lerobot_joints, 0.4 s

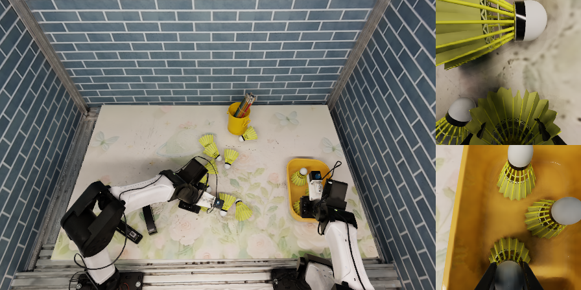R joints -18 54 27 -31 -10 -15, 235 -351 70, 55 0 -84, 0 -100 0, 25. L joints -44 105 63 -29 6 67, 267 27 26, 15 -30 -94, -91 33 -25, 49. Camera -107 -22 926, 57 -2 -82, -2 -100 1
{"right_j1.pos": -17.7, "right_j2.pos": 53.6, "right_j3.pos": 26.9, "right_j4.pos": -30.9, "right_j5.pos": -9.9, "right_j6.pos": -14.5, "right_grip.pos": 27, "left_j1.pos": -44.0, "left_j2.pos": 104.7, "left_j3.pos": 62.6, "left_j4.pos": -29.3, "left_j5.pos": 6.2, "left_j6.pos": 67.2, "left_grip.pos": 54}

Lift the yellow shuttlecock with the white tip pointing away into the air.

{"right_j1.pos": -17.5, "right_j2.pos": 54.0, "right_j3.pos": 27.4, "right_j4.pos": -31.3, "right_j5.pos": -9.7, "right_j6.pos": -14.5, "right_grip.pos": 47, "left_j1.pos": -44.0, "left_j2.pos": 104.4, "left_j3.pos": 63.1, "left_j4.pos": -30.0, "left_j5.pos": 6.2, "left_j6.pos": 66.9, "left_grip.pos": 46}
